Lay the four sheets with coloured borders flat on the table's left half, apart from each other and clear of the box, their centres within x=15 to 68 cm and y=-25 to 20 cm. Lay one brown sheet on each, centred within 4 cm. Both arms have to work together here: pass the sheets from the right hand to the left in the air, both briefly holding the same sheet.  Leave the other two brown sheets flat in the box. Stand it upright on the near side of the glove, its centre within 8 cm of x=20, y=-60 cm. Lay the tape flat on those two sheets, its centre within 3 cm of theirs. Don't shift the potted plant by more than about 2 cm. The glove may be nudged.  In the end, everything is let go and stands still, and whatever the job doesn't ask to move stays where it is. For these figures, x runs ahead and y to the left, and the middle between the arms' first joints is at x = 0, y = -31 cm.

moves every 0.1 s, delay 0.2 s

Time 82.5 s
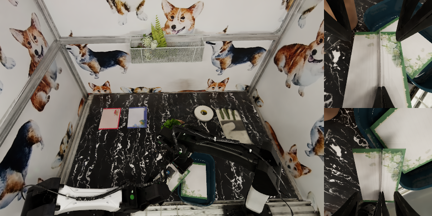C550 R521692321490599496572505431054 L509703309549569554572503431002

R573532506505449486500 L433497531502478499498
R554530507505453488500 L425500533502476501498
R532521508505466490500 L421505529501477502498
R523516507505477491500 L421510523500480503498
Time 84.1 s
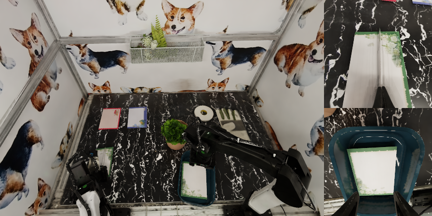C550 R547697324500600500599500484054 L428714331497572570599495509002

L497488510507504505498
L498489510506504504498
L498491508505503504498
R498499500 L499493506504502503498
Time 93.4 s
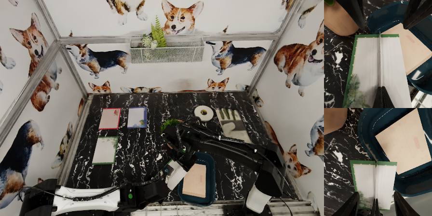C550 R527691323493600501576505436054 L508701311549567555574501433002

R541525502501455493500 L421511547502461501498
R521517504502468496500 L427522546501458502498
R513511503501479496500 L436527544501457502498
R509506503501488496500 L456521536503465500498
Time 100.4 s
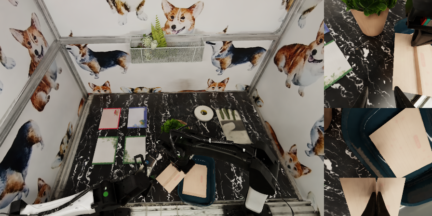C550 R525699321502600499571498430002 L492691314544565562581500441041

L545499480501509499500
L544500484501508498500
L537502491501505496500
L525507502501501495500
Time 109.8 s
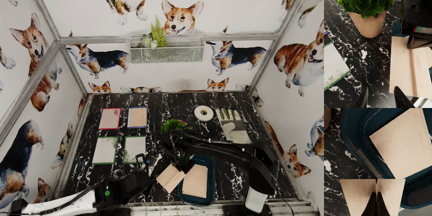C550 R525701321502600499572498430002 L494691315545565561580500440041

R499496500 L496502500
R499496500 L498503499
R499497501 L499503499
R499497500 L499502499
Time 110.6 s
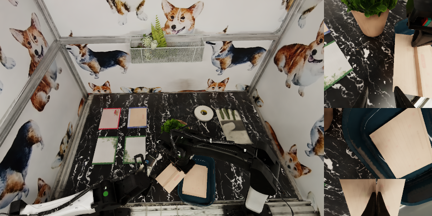C550 R525699321501600500571499430002 L492691315544565562581501442041

hold
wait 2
L509500496500502500500
L517500492500504500500
L533500484500507500500
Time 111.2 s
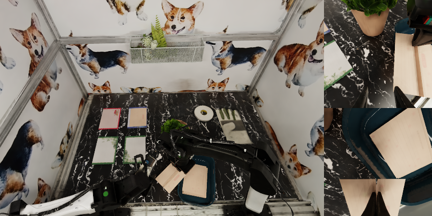C550 R525699321501600500572499430002 L492691314544565562581501441041

L545497480501509498500
L546495485501507495500
L542492494501504492500
R498501502 L533495503501501491500
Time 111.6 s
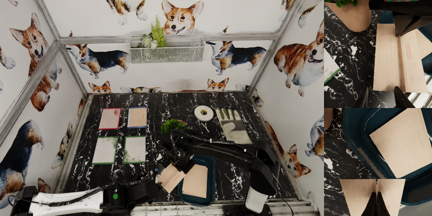C550 R525699321502600499572498430002 L500696308546570556573506432041

R493501502500500503499 L528500505500501491500
R490501501499501505499 L525505506499502492500
R488501502500501506499 L523510505499503493500
R487501502500502507499 L520507502498504494489
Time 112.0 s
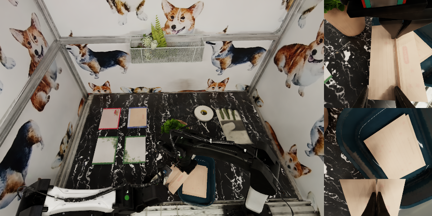C550 R529699321508600500573494432002 L506698309546568558574507433041

R487501502499502506499 L518503498498505494489
R489500501499502505499 L516497496497505494464
R493500501499502504499 L514498495497505495470
L510500495497504497489
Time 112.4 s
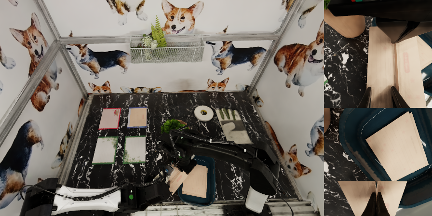C550 R527699321504600500573497431002 L509700311547566559575506434021

R504500499 L508502495497504498500
R504500499 L507502495497504498500
R504500500 L506501496497503498500
R502500501 L504501496498502499500
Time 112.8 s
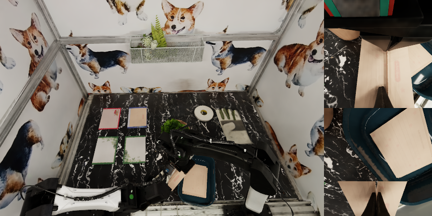C550 R525699321501600499572499431002 L510700311549565558574504433000

L503502497
R500500501501500499540 L501501498
R500500502501500500540 L500501498
R507490503501499498537 L498500501
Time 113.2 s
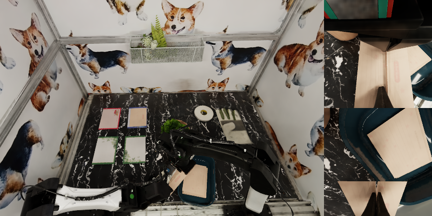C550 R525699320500600498572499430010 L512700310551565555572501431000

R519483501499498493514 L496498505502497501500
R535479501499489492507 L487498511503495501500
R550480501499481492500 L479498517503493501500
R569497498499464490500 L460498529503490501500
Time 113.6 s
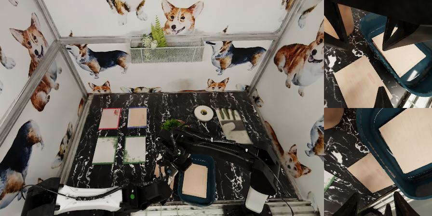C550 R521696323493600501571505430054 L513701308553567552570499429000

R578513494499449490500 L444498539502487501500
R567523491499449489500 L433500545501485502500
R549523492499453491500 L430503545500487504500
R527515494499466494500 L433509546499489506500
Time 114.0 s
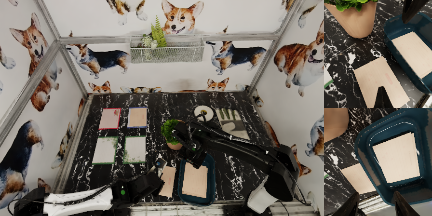C550 R537693326494600502586506450054 L500699319548564561580498440000

R518510494499477494500 L437511546498491506500
R514506494499486494500 L444513547498493505500
R515505493498491494500 L451510551500495502500
R516505492498494493500 L454505557503495500500
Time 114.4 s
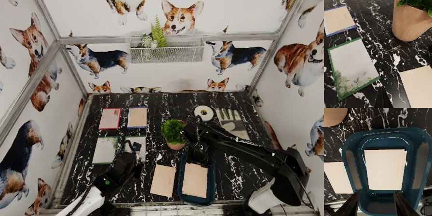C550 R543696326495600502597505476054 L475701336529566570593499462000

R516505492497495493500 L455496564506494499500
R515504493498496493500 L454485572510493499500
R512503495498498495500 L452479578513492500500
R509501497499499496500 L448481578513490501500
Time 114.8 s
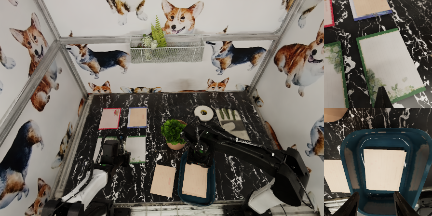C550 R544697325496600501598504482054 L455711351517574565597498477000

R505500499 L445486575511488501500
R502500500 L445489570509487501500
L445490567508487502500
L456490553506490502500
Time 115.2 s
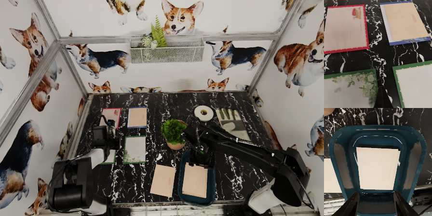C550 R547698324501600499599499483054 L438712373507571571600498491000

L464492539505491502500
L478493521503494501500
L485494511502495501500
L490494507502496501500
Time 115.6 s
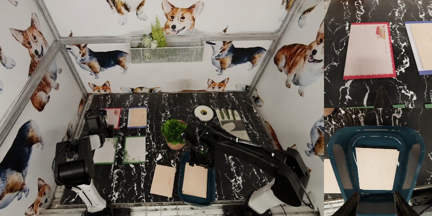C550 R547698324501600499599499483054 L427711388500568574600500500000

L491494506502497501500
L491494506502497501500
L491494506502497501500
L492495506502497500500
L494497504
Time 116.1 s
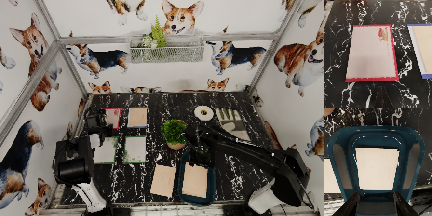C550 R547698324501600499599499483054 L425711389499567574600500501000

L497499502
hold
hold
hold
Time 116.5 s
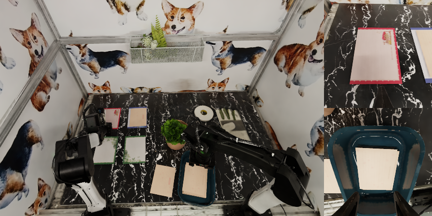C550 R547698324501600499599499483054 L424710390498566575600500504000

R497500498501494501500
R494499494500487501500
R489499487500472500500
R484499480500458500500
R479499476500446500500
R478499476500439500500
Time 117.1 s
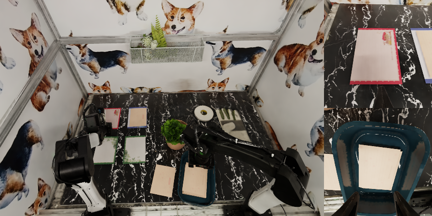C550 R545698322501600500600499497054 L424710390497566575600500504000

R476499480500435500500
R473499484500433500500
R471501489500433499500
R470502492500432499500
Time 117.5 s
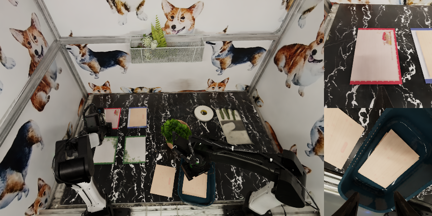C550 R538697315500600500586500551054 L424710390497566575600500504000

R470503495500431499500
R470503498500430499500
R469503498500430499500
R469504497500430499500
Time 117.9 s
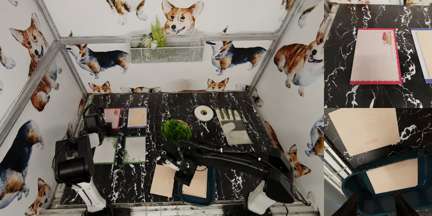C550 R528697313499600500538500593054 L424710390497566575600500504000

R469504496499429498500
R470505496499429498500
R470505496499429498500
R471506494499429497500
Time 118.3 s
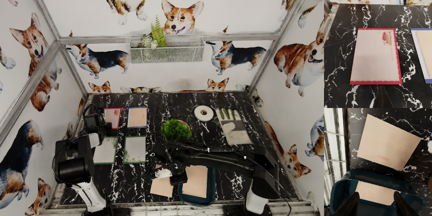C550 R516698313498600501474498596054 L424710390497566575600500504000

R473505493499431497500
R474506493499433496500
R482506493498446496500
R488506494498457496500
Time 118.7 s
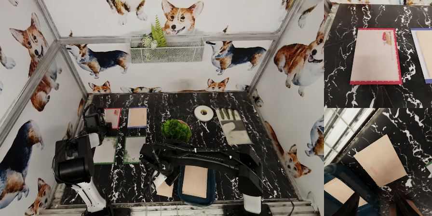C550 R505698313497600502421496561054 L424710390497566575600500504000

R497506494497472496500
R501506494497482496500
R502506493497489496500
R502506493497493496500
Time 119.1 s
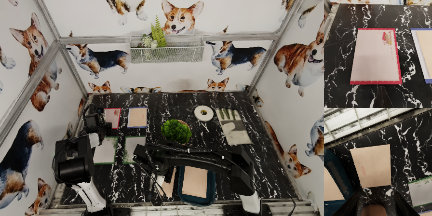C550 R501698313497600502404497527054 L424710390497566575600500504000

R501506494497495496500
R501506494497496497500
R501506494497497497500
R502503495498498498500
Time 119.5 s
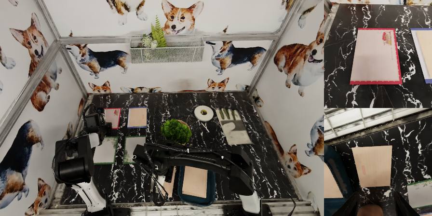C550 R501699312498600502402498522054 L424710390497566575600500504000

R501502496
R500500497
R499500498
hold
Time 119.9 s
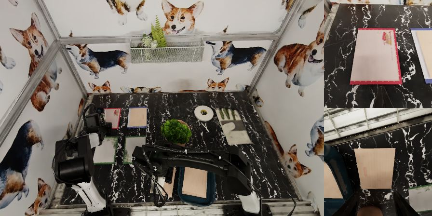C550 R501700311501600501402501520054 L424710390497566575600500504000

hold
hold
hold
hold
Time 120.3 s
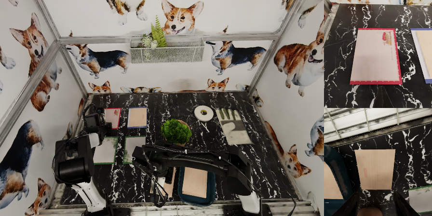C550 R501700311501600500402501520054 L424710390497566575600500504000

R501510497
R502519494
R505542490500499501500
R505557489
R500553494501500504500
R491541500502501507500
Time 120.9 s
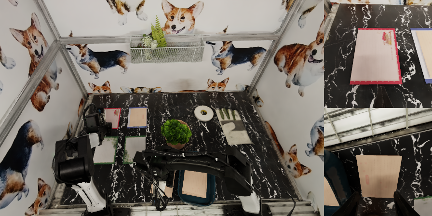C550 R504709308505600499402505518054 L424710390497566575600500504000

R487529504502502508500
R491525503502502506500
R498522501501502503500
R502520500
